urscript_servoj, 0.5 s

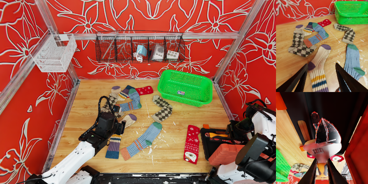R joints -35 85 66 -75 -9 62, 203 -417 111, 5 17 -98, -99 15 -2, 24. L joints -26 56 30 -11 -6 -3, 287 179 136, 76 -27 -60, -34 -94 0, 70. Camera -133 65 875, 65 1 -76, 0 -100 -1
servoj([-0.6079, 1.4796, 1.1450, -1.3045, -0.1570, 1.0864]) # right
rq_move(189) # right
servoj([-0.4507, 0.9786, 0.5305, -0.1880, -0.0995, -0.0533]) # left
rq_move(60) # left

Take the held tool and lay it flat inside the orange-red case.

servoj([-0.8368, 1.5582, 1.0459, -1.1951, -0.1116, 0.7882]) # right
rq_move(255) # right
servoj([-0.4498, 0.9773, 0.5298, -0.1880, -0.0996, -0.0533]) # left
